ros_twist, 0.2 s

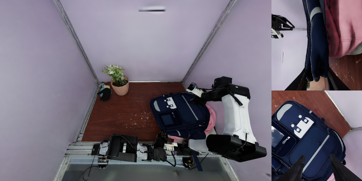R 290 -353 286, 45 25 -86, 73 -65 20, 60. L 111 -150 122, 85 -52 -7, -6 4 -100, 36. Camera -51 61 790, 64 1 -77, 0 -100 -1

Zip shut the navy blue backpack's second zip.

right_twist: {linear: {x: -0.206, y: -0.040, z: 0.052}, angular: {x: 0.35, y: 0.03, z: -1.47}}
right_gripper: {position: 0.069}
left_twist: {linear: {x: 0.000, y: 0.000, z: 0.000}, angular: {x: 0.00, y: 0.00, z: 0.00}}
left_gripper: {position: 0.000}
